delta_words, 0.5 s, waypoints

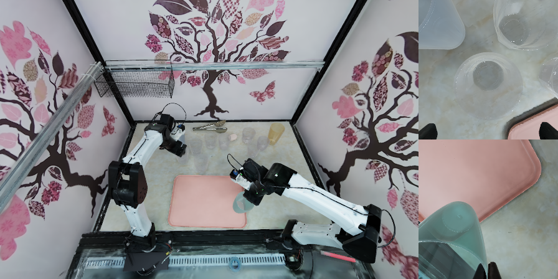R 169 712 272, -12 98 18, 58 -8 81, 4. L -180 743 526, 17 94 30, 87 0 -49, 89. Camera 887, 0 78 62, 100 1 0

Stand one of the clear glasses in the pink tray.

R left 15 up 1 near 31 tipnear 2 ccw 6 tipright 6 close 4 L right 0 open 1
